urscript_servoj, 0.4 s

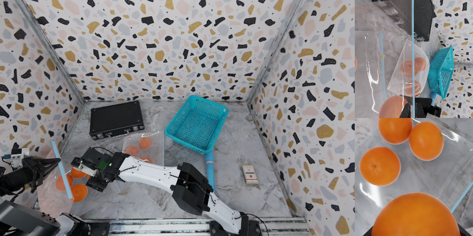R joints 70 134 119 -40 -3 -5, 186 262 116, 13 58 -81, 97 -23 -1, 70. L joints 62 70 58 -82 60 16, 206 385 220, 75 -45 -49, 31 -41 86, 3. Camera -57 -55 792, 64 -2 -77, -1 -100 2
servoj([1.2292, 2.3342, 2.0856, -0.6925, -0.0592, -0.0875]) # right
rq_move(67) # right
servoj([1.0851, 1.2297, 1.0077, -1.4265, 1.0525, 0.2798]) # left
rq_move(247) # left

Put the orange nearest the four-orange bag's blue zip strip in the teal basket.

servoj([1.1371, 2.0878, 1.8900, -0.7450, -0.0565, -0.0797]) # right
rq_move(80) # right
rq_move(255) # left
